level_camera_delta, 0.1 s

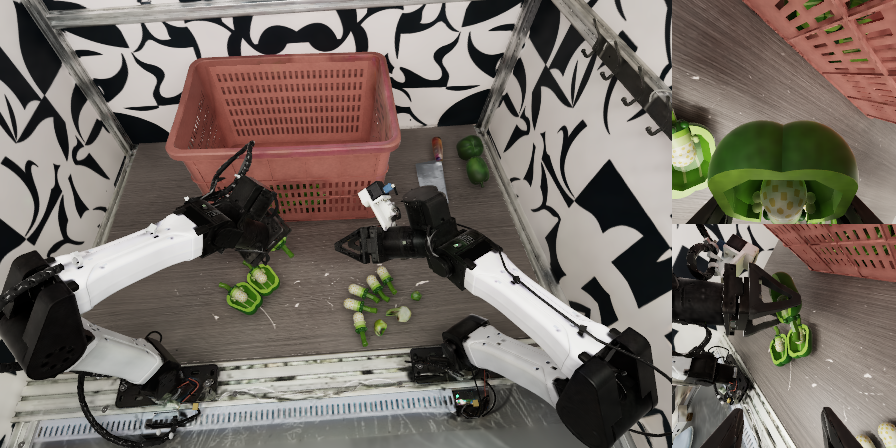R 13 630 384, -86 45 24, 50 68 53, 51. L -150 702 442, 24 87 44, 72 -46 51, 66. Camera 841, -1 82 57, 100 2 0

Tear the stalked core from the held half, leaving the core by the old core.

R495501501503500499501 L500490497502482469497
